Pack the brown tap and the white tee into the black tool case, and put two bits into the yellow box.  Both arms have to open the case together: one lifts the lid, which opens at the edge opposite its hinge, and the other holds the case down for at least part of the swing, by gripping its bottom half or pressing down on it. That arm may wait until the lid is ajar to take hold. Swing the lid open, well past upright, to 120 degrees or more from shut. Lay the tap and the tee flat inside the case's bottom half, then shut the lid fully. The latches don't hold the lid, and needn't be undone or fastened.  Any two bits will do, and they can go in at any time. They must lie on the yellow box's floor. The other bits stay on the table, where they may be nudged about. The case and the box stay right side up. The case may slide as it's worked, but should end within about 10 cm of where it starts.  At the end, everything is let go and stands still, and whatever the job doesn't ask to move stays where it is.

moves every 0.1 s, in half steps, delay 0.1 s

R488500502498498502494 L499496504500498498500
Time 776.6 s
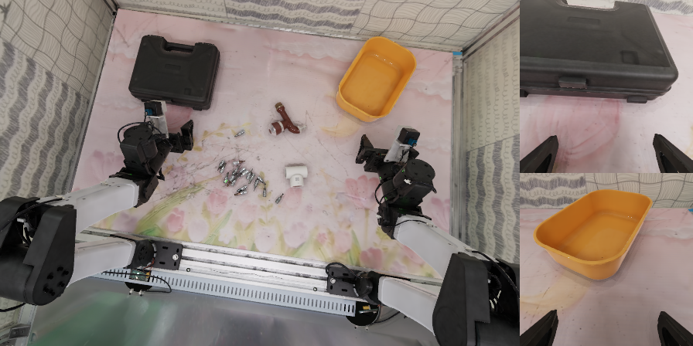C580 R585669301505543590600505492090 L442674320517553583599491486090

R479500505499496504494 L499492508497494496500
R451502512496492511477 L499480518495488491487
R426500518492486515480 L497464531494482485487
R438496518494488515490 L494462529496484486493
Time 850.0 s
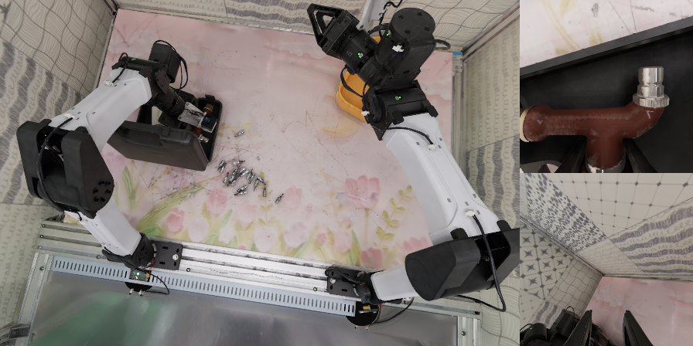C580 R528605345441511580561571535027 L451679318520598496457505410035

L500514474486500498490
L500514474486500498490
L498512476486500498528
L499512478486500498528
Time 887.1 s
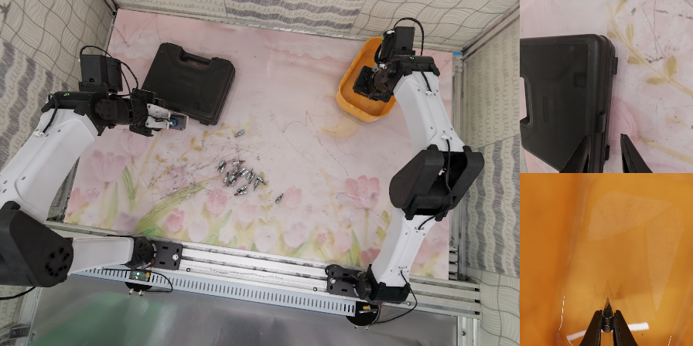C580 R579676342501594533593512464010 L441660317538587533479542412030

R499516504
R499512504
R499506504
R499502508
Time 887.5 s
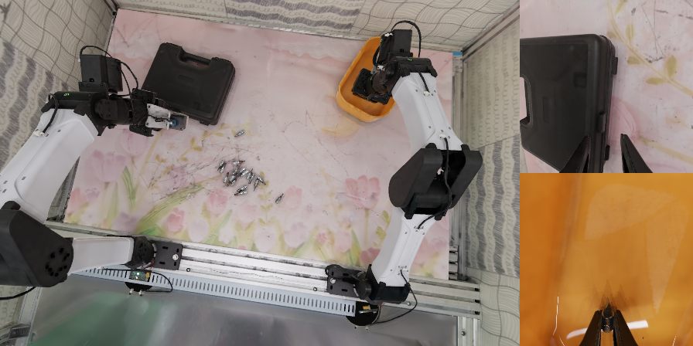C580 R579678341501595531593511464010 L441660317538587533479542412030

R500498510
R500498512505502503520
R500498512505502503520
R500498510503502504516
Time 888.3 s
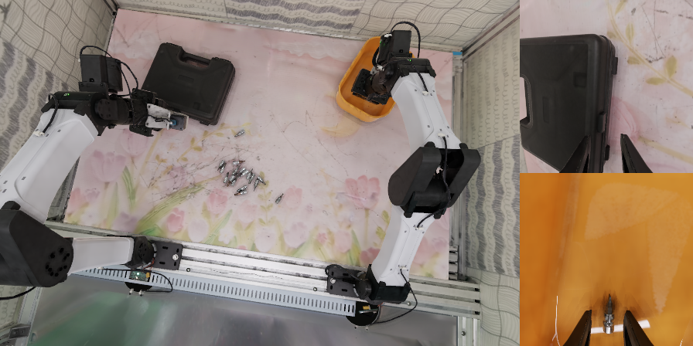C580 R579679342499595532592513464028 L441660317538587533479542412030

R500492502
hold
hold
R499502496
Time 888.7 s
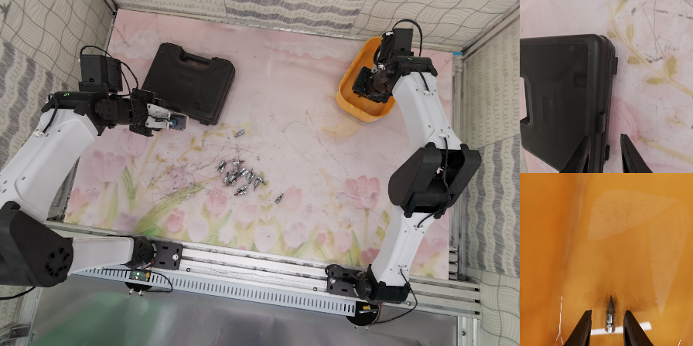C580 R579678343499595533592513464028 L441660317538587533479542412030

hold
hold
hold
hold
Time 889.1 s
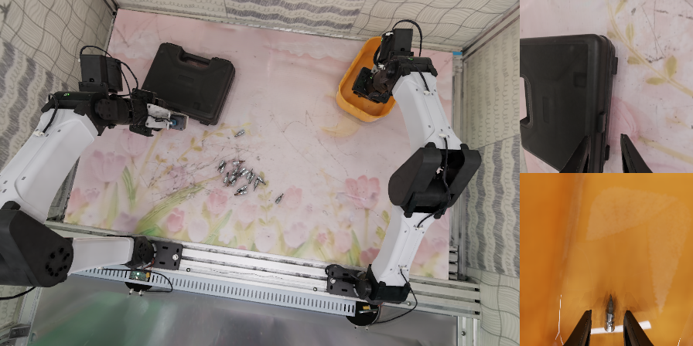C580 R579678343499595532592513463028 L441660317538587533479542412030

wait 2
R500490498
R499478496
R499448492
R498418490
R498392484
R497376478
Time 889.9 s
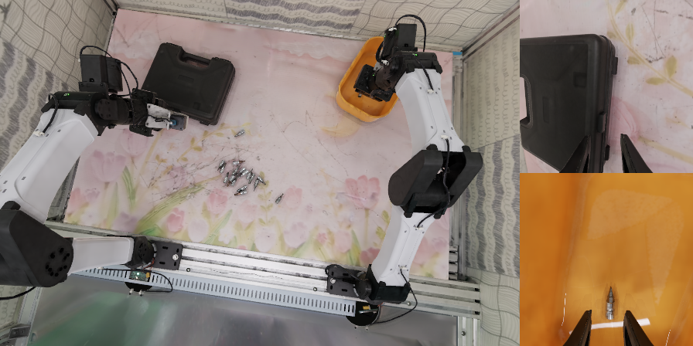C580 R579672343499595532592513463028 L441660317538587533479542412030

R481388458496502501500
R467402442492502501500
R450430425486506500500
R437442419484506500500
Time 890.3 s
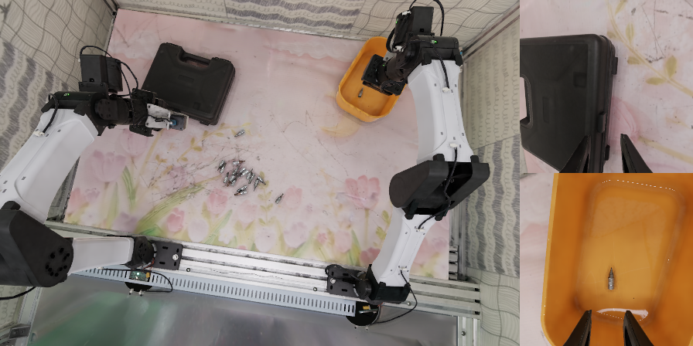C580 R577660338499596528591513461028 L441660317538587533479542412030

R426452416484506499500
R430466414482508499500
R440474414483512497500
R446478413483514495500
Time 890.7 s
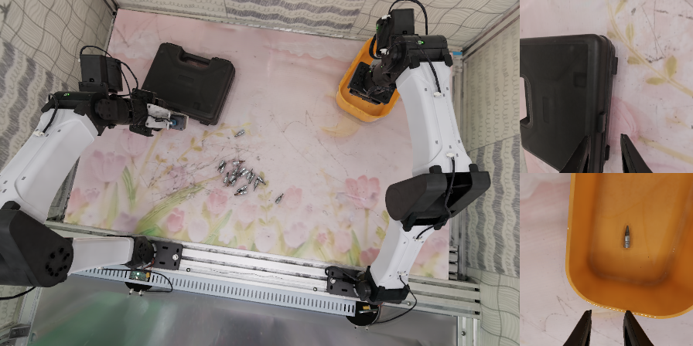C580 R564657327498598519590510459028 L441660317538587533479542412030

R468476434489512494500
R466478436493510495500
R463482433493512495500
R454488422491512495500
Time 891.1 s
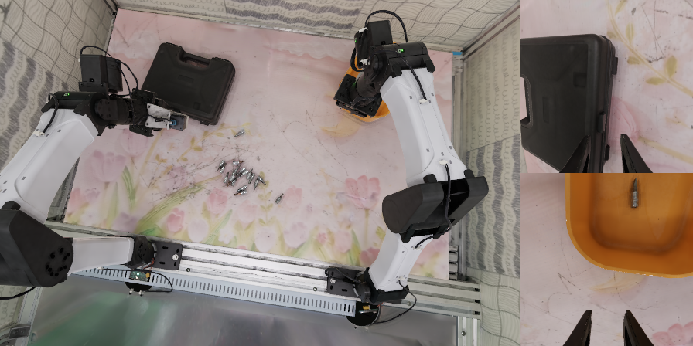C580 R558658317500599510588505453028 L441660317538587533479542412030

R459480446497508496500
R459484444499508496500
R460490439499510496500
R454496428499512496500
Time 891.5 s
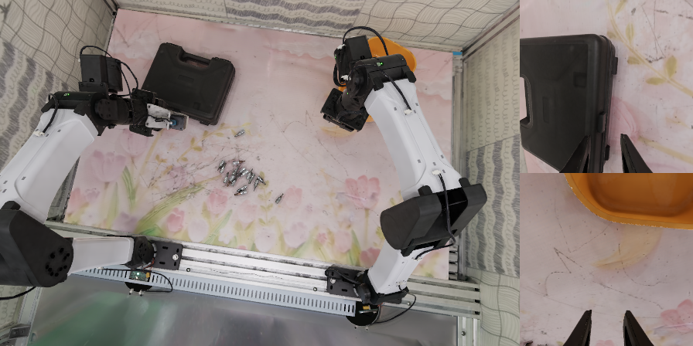C580 R550659308501600505587502450028 L441660317538587533479542412030

R462490451504510497500
R460490452506510497500
R462494449504510499500
R457500432502512498500
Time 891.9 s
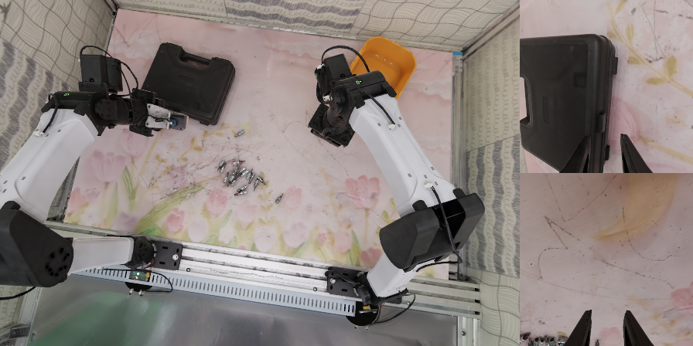C580 R543661299501600502585500447028 L441660317538587533479542412030

R466494449504508499500
R461494447506508499500
R461496443506510501500
R455502430502510502500
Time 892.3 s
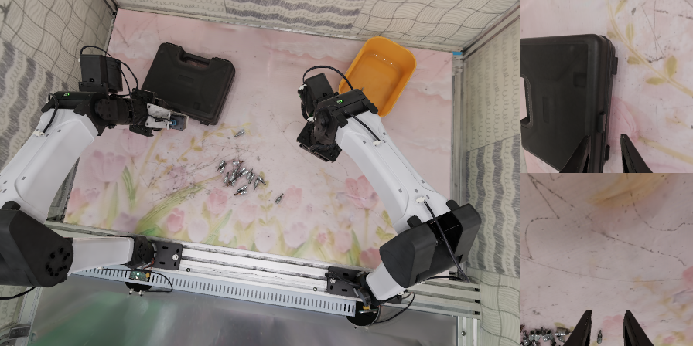C580 R536663290502600500583498444028 L441660317538587533479542412030

R465496447504508501500
R463496447504508501500
R463502441505510503500
R454506428503510504500
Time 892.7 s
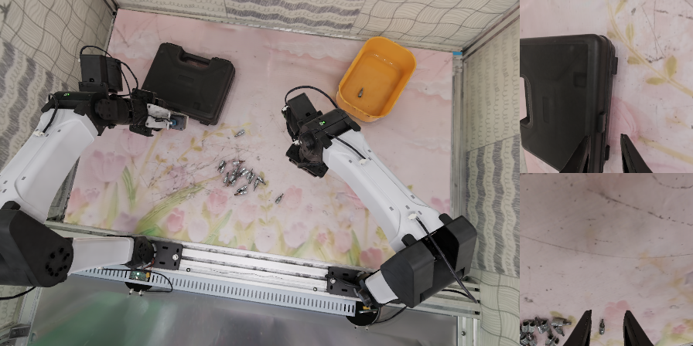C580 R530665282502600499581498442028 L441660317538587533479542412030

R463500443503508504500
R461500445505508505500
R467502446505508505500
R469506442503508504500
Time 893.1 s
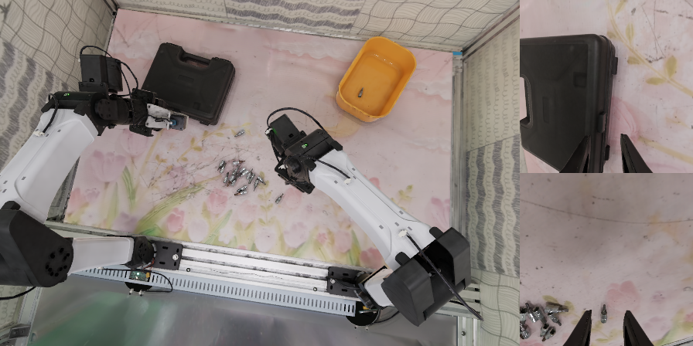C580 R523667273501600499580498440028 L441660317538587533479542412030

R470500452503506504500
R477500459505506505500
R486498464505506503500
R489496465505506503500
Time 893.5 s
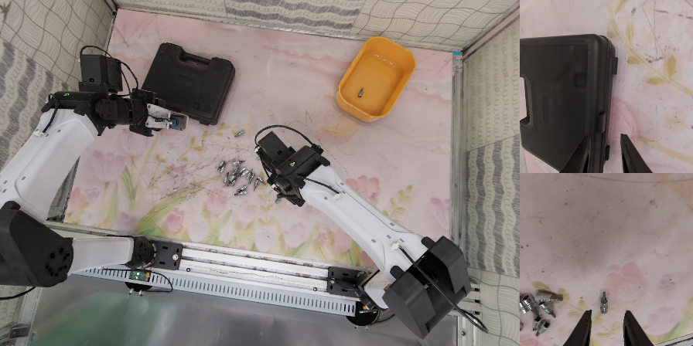C580 R518670266500600499579499438028 L441660317538587533479542412030

R487494472503504504500
R492496473
R496496476
R498496474
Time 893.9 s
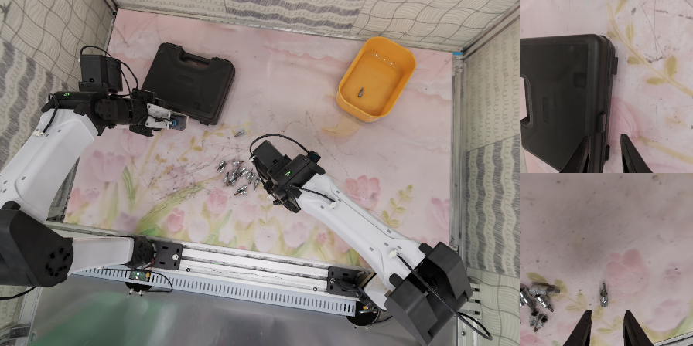C580 R516670264499600499578500437028 L441660317538587533479542412030

R496494474
R496494474
R499492480
R503492483
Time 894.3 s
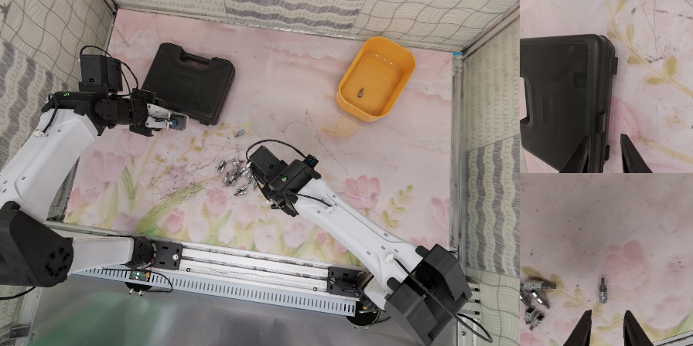C580 R514671261499600499578500437028 L441660317538587533479542412030

R506490487
R506490487
R506490487
R506490487
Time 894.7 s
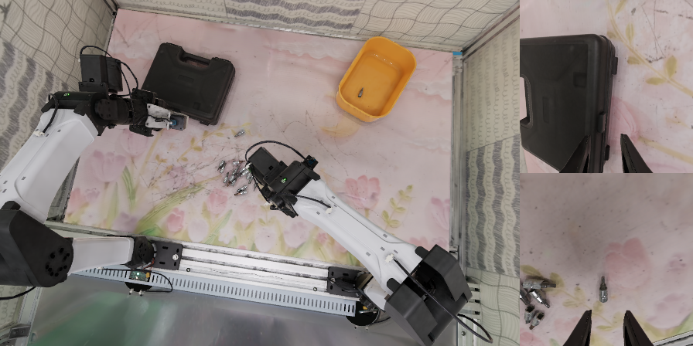C580 R514671261499600499577500437028 L441660317538587533479542412030

R506490489
R505494493
R506500497
R504504497
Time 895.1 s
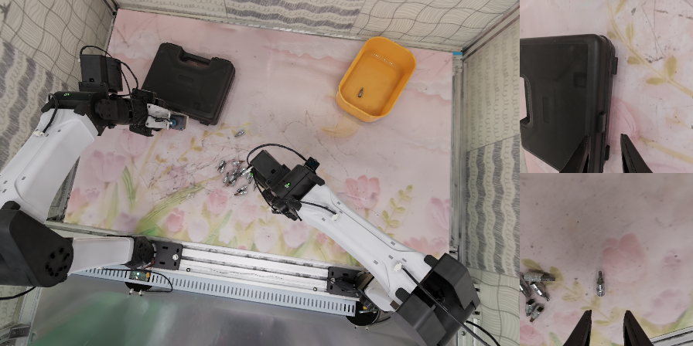C580 R515669260498600500578502437028 L441660317538587533479542412030

R502504500
R502504500
R502502500
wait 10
R496512503
R494522503
R489534508500498502500
R485538510
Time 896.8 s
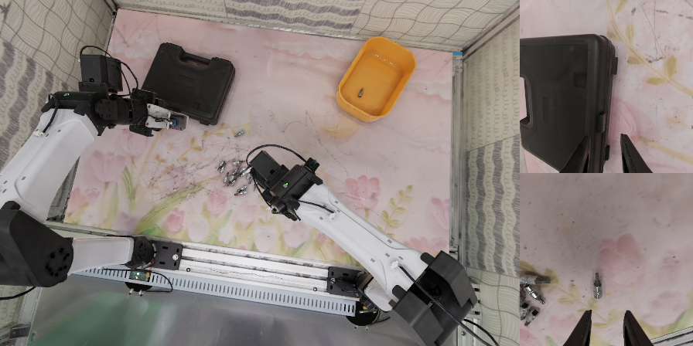C580 R515671260500600499578500437028 L441660317538587533479542412030

R484538513
R485532510
R487528508505498505500
R489524508503498504500
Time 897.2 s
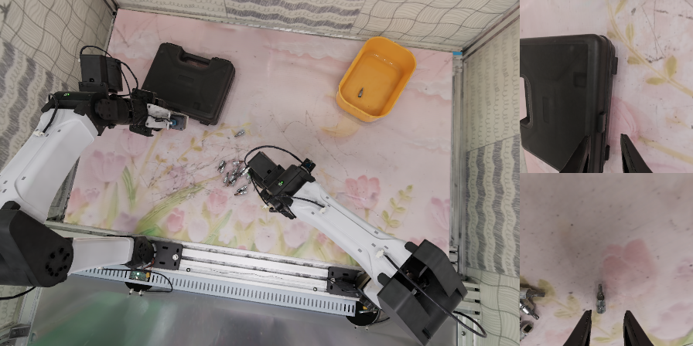C580 R514676260500600499578499437028 L441660317538587533479542412030

R491520507
R491522507
R493520507
R495520505
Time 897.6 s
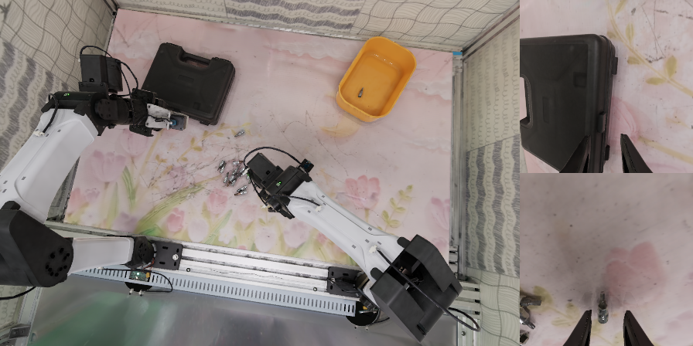C580 R514679261500600499578500438028 L441660317538587533479542412030

R495516505
R495510505
R495508505
R496506503
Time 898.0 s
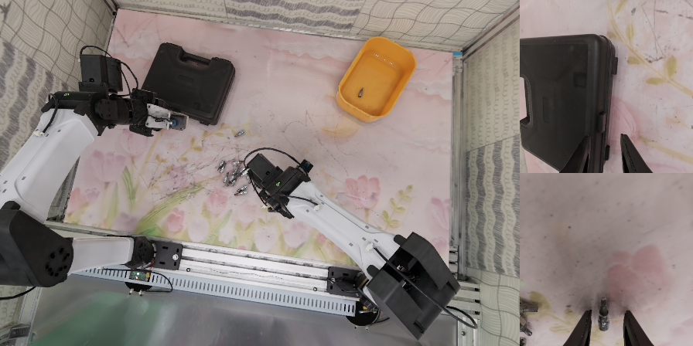C580 R513680261500600499578500438028 L441660317538587533479542412030

R496506503
R496504503503498504492
R496502503502498502492
R498502502500498502495
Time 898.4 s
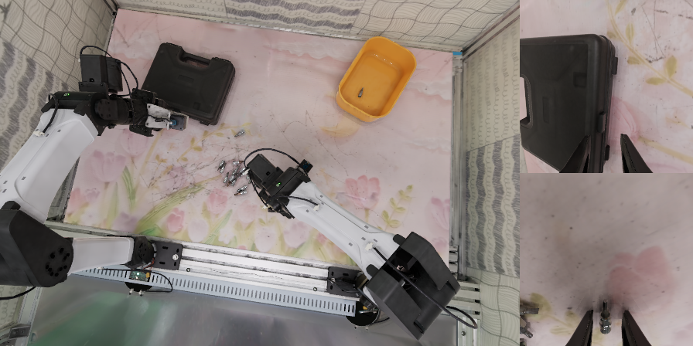C580 R513681261499600500578501438021 L441660317538587533479542412030

hold
hold
hold
R500498500500500500480
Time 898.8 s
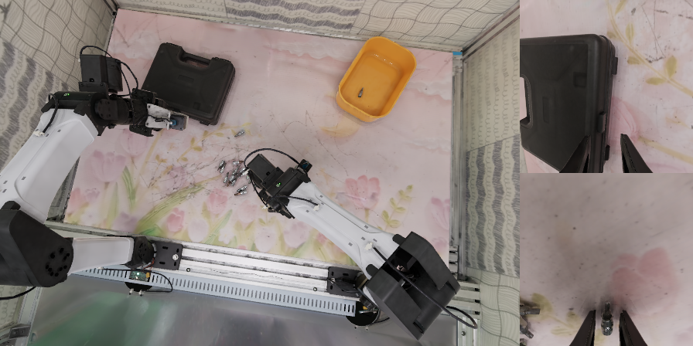C580 R513681261498600500579501438021 L441660317538587533479542412030

R500498500500502500480
R500498500500502500491
R500498500500502500491
R500498500500502500491
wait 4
R511488490495500497491
R519476481491498491491
R526452486494492489491
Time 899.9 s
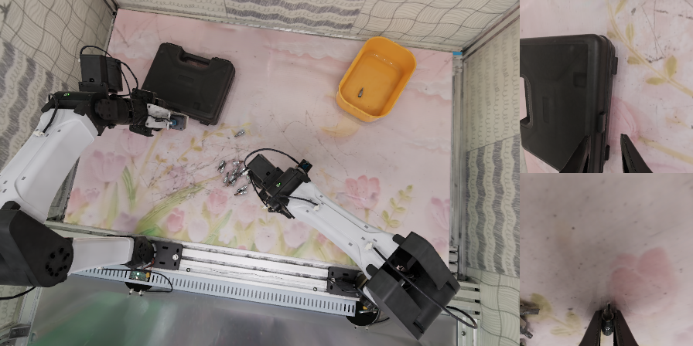C580 R514681260500600499579499438010 L441660317538587533479542412030

R524430496498484488491
R535414529506472489491
R547404553512464488491
R559418570512462488491
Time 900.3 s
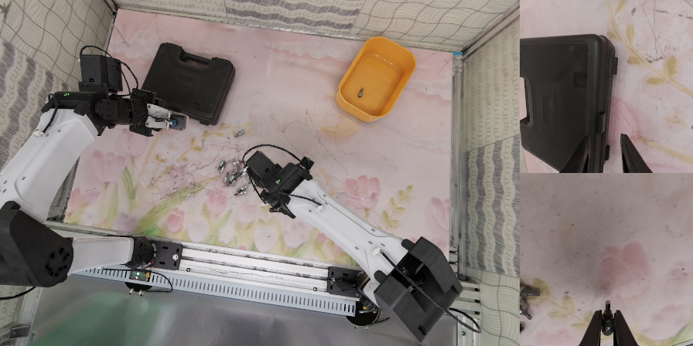C580 R516672263504600499584496445010 L441660317538587533479542412030

R564434575512462488491
R564448571510462488491
R544462550507468491491
R541468552507470491491
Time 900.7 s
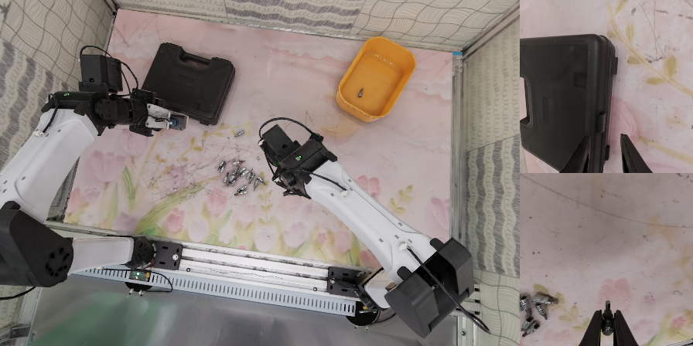C580 R525664274507600505590496457010 L441660317538587533479542412030

R544472560507470491491
R550472573509470491491
R543482558507476491491
R541484558505474491491
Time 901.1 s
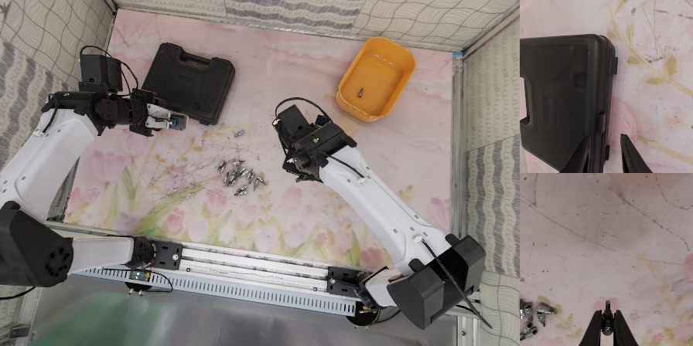C580 R532660283508599509594495466010 L441660317538587533479542412030

R542484562505472493491
R546480578507470495491
R540484563507476495491
R538484563507474495491
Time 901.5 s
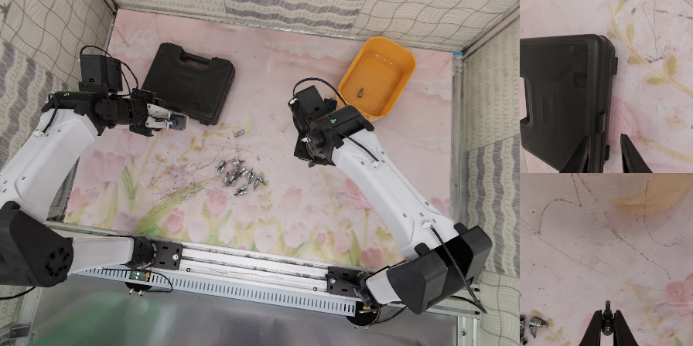C580 R539659292509599512597494475010 L441660317538587533479542412030

R537486569510472496491
R541482583512470496491
R535486567510476496491
R535486571512476498491
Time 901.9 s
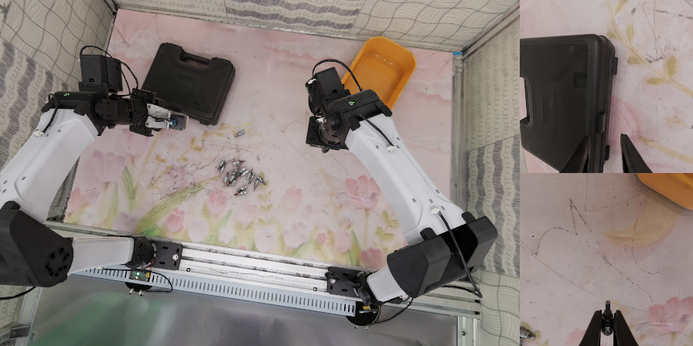C580 R545657301509598515599494484010 L441660317538587533479542412030

R534486574512472498491
R540484587514470500491
R531486572512476500491
R533488572514474500491
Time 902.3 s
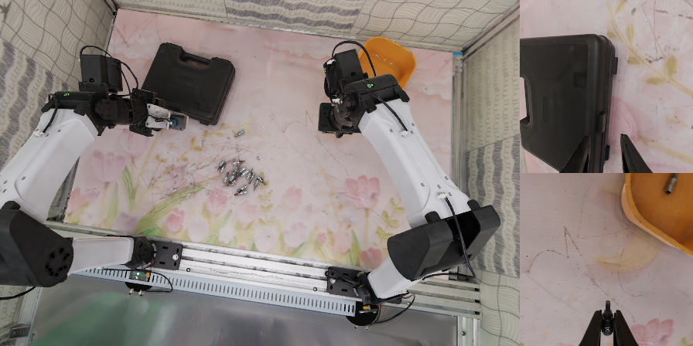C580 R552656311509598519600493494010 L441660317538587533479542412030

R532488574514472500491
R538486587518468501491
R530488574516474501491
R536488575518474499491
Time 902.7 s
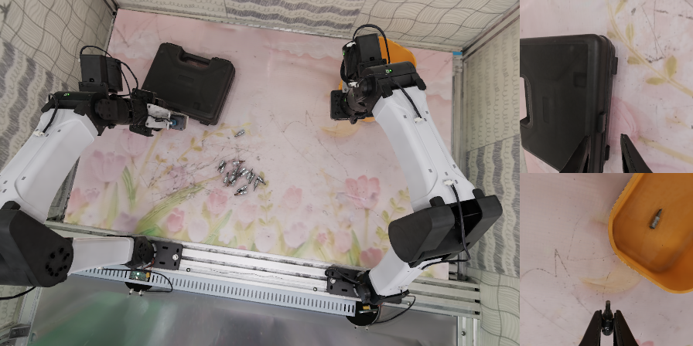C580 R559655319507597524600492504010 L441660317538587533479542412030

R537488579518472499491
R542488591522470499491
R534490576520474499491
R538492575520474497491
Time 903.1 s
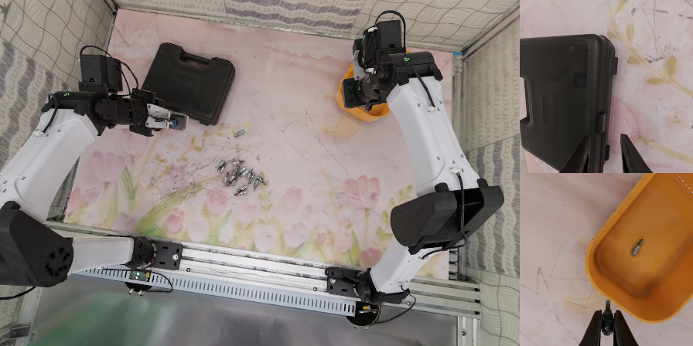C580 R567655329506595530599489513010 L441660317538587533479542412030

R539492581522470497491
R545492594526468496491
R536494577522474497491
R540500575522474497491
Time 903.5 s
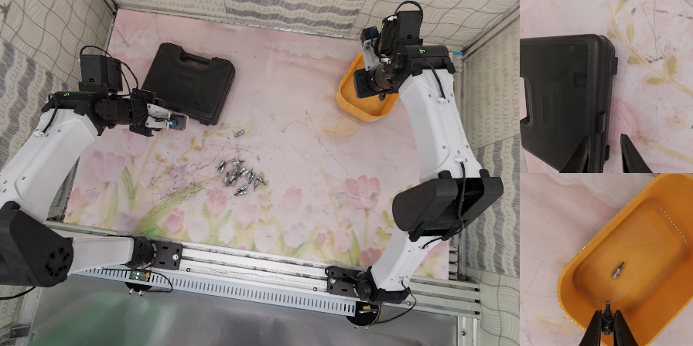C580 R575656338505593536597486522010 L441660317538587533479542412030

R539504579524472496491
R544508590528470496491
R534506576524476496491
R534516574523480494491
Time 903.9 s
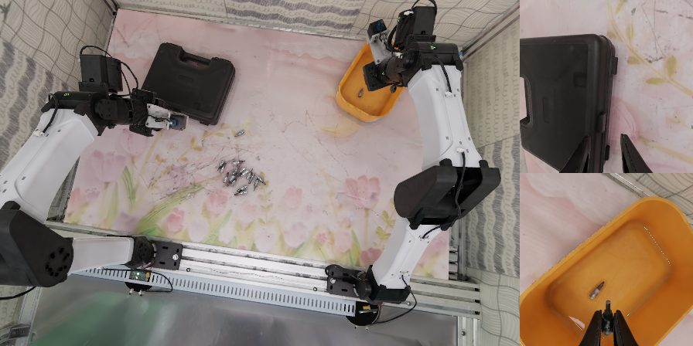C580 R583660346503591542594483531010 L441660317538587533479542412030

R532522574523482494491
R525516569524484496491
R517530560520492499491
R516532548516500500491
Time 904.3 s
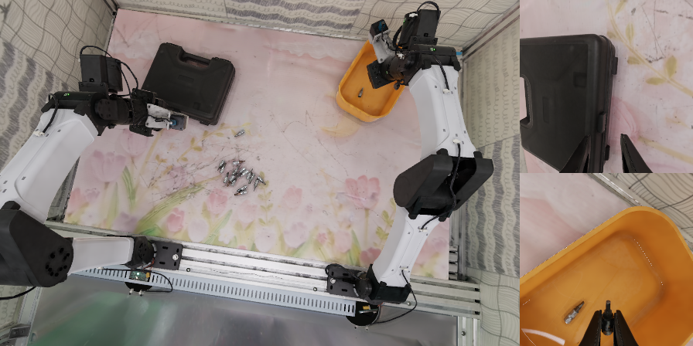C580 R587666352503589545591479535010 L441660317538587533479542412030

R509534543514502502491
R505538534510502500491
R504540528508502501491
R503536522506502501491
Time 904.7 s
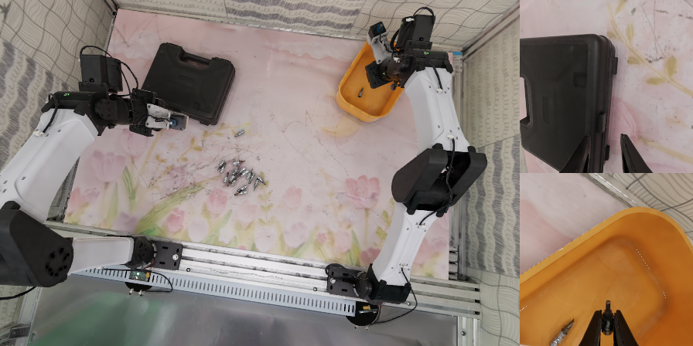C580 R588672355504588547592478534010 L441660317538587533479542412030

R503530520506502501491
R504524516504500501491
R502522512
R504524510502500502491
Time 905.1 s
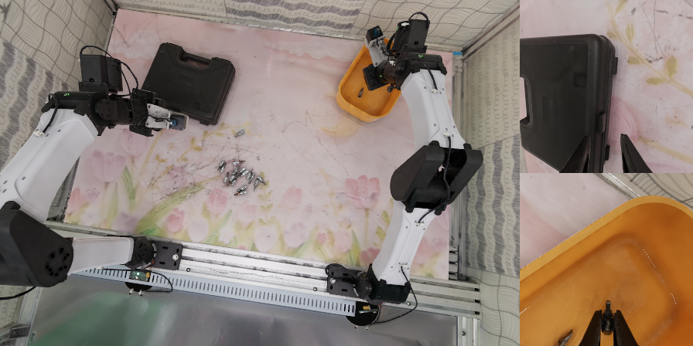C580 R588675355504589546592479533010 L441660317538587533479542412030

R503524508500500502491
R504520510
R504516510
R504508512
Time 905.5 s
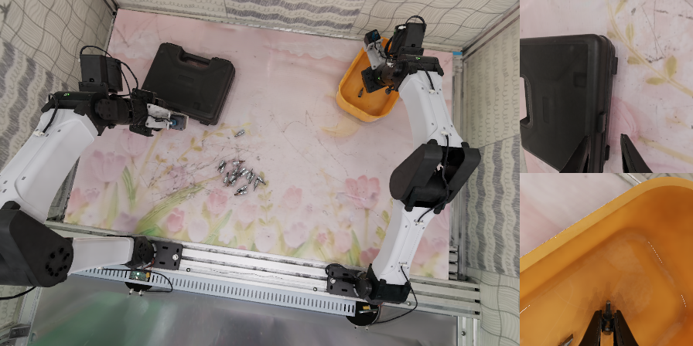C580 R588678354504589545592480534010 L441660317538587533479542412030

R504504512
R504504512
R504504512504500501520
R504504512504500501520
R504504512504500501516
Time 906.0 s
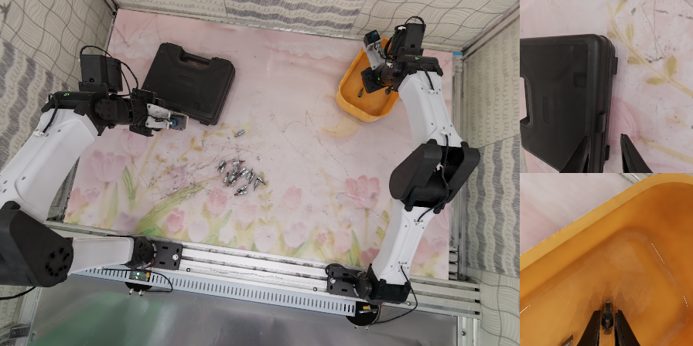C580 R588678354504590544592480534028 L441660317538587533479542412030

R502500512
R500494512
R498490510
R497490507
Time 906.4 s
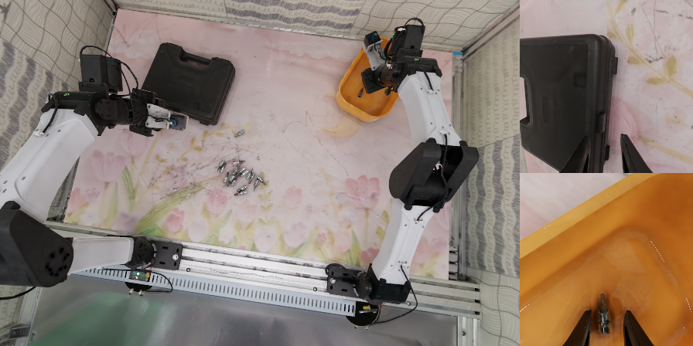C580 R588679355504589545592479533029 L441660317538587533479542412030

R496496503
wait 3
R499490496
R499480494
R498450486
R497422478
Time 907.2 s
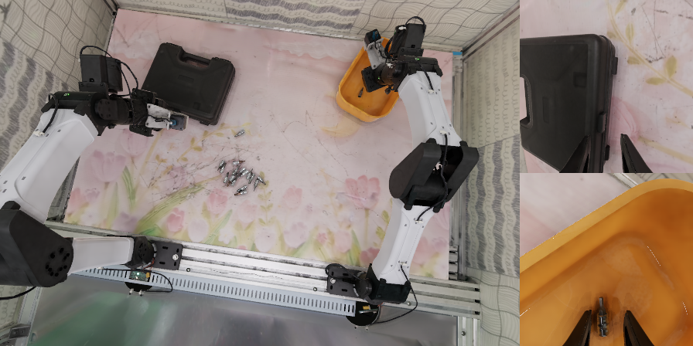C580 R588678355503589546592480533029 L441660317538587533479542412030

R495386470
R496354464
R497342466
R497352466
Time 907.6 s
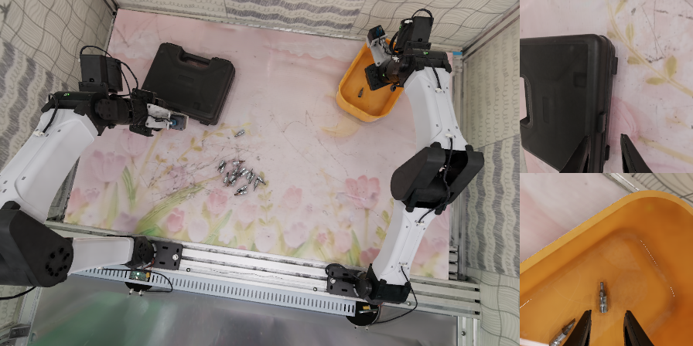C580 R588667353503589545592480534029 L441660317538587533479542412030

R497392468
R497430466
R495460468494500501500
R498470474
